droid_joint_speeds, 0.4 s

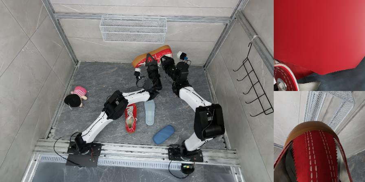R joints 14 92 62 34 -15 70, 484 -138 337, 87 49 7, 24 -28 -93, 9. L joints -51 147 118 78 -60 -63, 484 -66 320, 88 28 37, -43 17 89, 86. Camera -174 -27 938, 56 3 -83, 6 -100 0

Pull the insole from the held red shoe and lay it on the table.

[0.01, 0.00, -0.01, 0.02, 0.02, -0.01, 0.91, 0.00, 0.00, 0.00, 0.00, 0.00, 0.00, 0.52]
